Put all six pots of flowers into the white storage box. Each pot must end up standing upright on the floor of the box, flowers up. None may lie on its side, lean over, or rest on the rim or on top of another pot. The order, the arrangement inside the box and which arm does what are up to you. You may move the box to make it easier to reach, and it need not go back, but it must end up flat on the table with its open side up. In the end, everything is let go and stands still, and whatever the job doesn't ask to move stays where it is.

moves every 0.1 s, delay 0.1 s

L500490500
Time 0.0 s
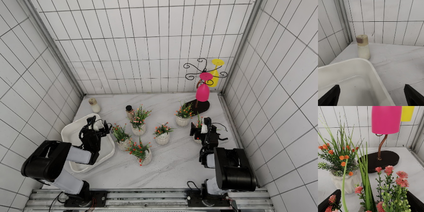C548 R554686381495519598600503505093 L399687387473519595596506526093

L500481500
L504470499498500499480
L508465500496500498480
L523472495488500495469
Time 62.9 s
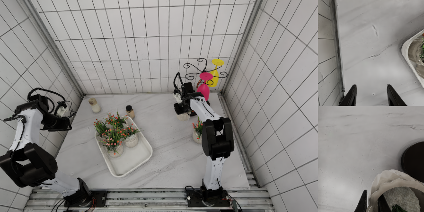C548 R522682401470587539589512543014 L370670365499597524600501499042

R453464453500487500490
R444469445500485501490
R442478441500483501490
R443488438498483500490
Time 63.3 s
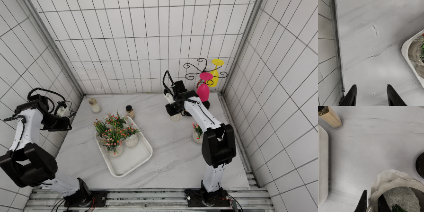C548 R504671386463586535580511559014 L370670365499597524600501499042

R445497438497482500490
R446501439497481500490
R446502439498481500490
R446500440499480500490
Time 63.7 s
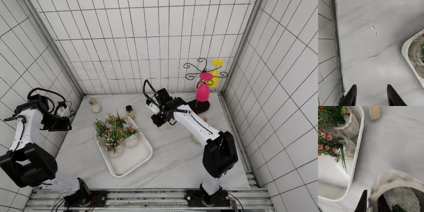C548 R484670366457587524564511576014 L370670365499597524600501499042

R445498440500480501490
R446498441499480501490
R445498443499481501490
R443498444500482501490
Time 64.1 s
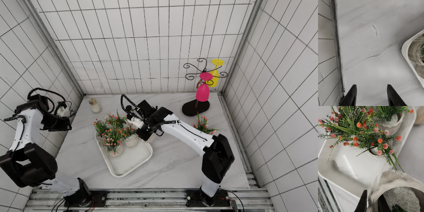C548 R466670345452587512542511590014 L370670365499597524600501499042

R439501447499484501490
R439506448499486500490
R446513456499491499490
R453517463499494499490
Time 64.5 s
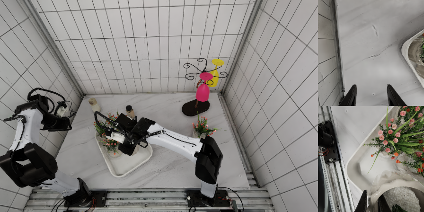C548 R447670326450587501522512597014 L370670365499597524600501499042

R466526476
R473532487
R482545497500503502490
R488560501
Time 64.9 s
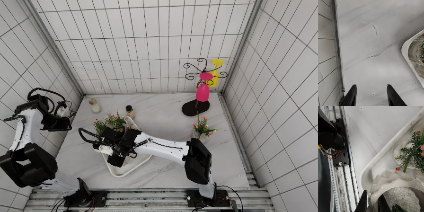C548 R440678318450587499519512597014 L370670365499597524600501499042

R491562502
R489556502
R487538503501501504490
R486525502502501505490
